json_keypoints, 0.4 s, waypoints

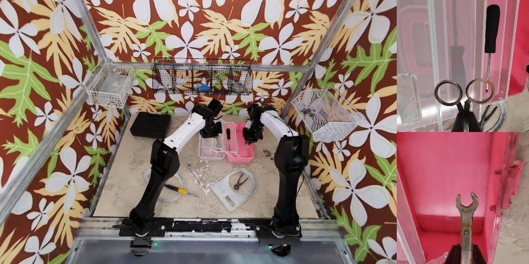R 418 -228 108, -1 9 -100, -7 -99 -9, 10. L 412 -38 173, 18 -37 -91, -5 -93 37, 7. Camera -127 65 865, 63 -1 -77, 0 -100 1
{"right": {"points": [419.7, -238.8, 227.9, 419.5, -212.8, 109.8, 417.5, -242.3, 107.0]}, "left": {"points": [390.8, 7.1, 282.7, 411.5, -50.3, 178.4, 412.9, -25.0, 168.4]}}

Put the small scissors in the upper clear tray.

{"right": {"points": [425.0, -238.0, 224.8, 426.1, -212.7, 107.0, 425.1, -232.5, 104.5]}, "left": {"points": [392.4, -0.1, 283.0, 414.1, -57.1, 179.2, 414.9, -38.8, 171.2]}}
